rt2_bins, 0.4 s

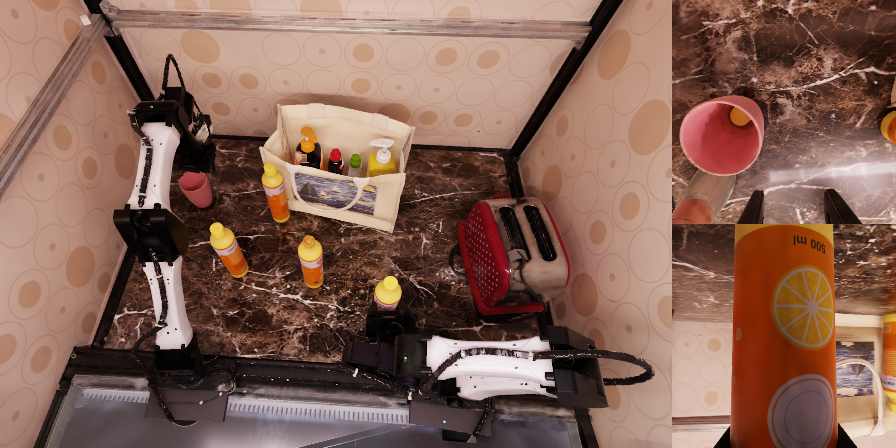R 162 -140 140, 88 5 -48, -6 100 -2, 48. L 480 337 184, 21 -3 -98, -7 -100 2, 37. Camera -119 -42 977, 50 3 -87, 6 -100 0

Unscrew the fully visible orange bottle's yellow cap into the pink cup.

0 121 170 133 135 128 131 246 90 50 161 125 112 35 156
